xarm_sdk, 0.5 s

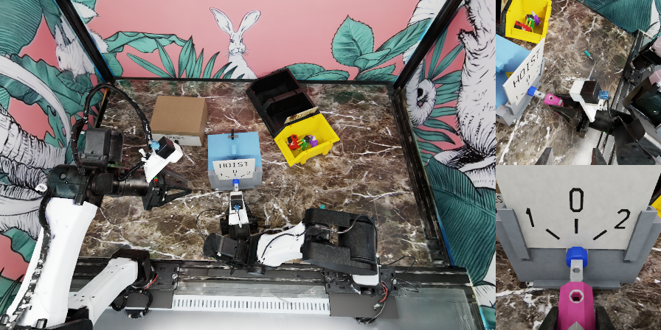R 206 44 68, 96 10 -28, 11 -99 0, 25. L 167 160 268, 19 -81 -56, -86 -41 30, 29. Camera -97 6 875, 47 1 -88, 2 -100 0
right.set_servo_cartesian([205.8, 44.2, 67.8, 179.0, -73.9, 7.1])
right.set_gripper_position(226)
left.set_servo_cartesian([166.7, 160.3, 268.3, 151.4, -50.8, -41.6])
left.set_gripper_position(267)

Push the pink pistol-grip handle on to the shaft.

right.set_servo_cartesian([210.8, 44.8, 68.1, 179.4, -73.9, 6.6])
right.set_gripper_position(0)
left.set_gripper_position(269)
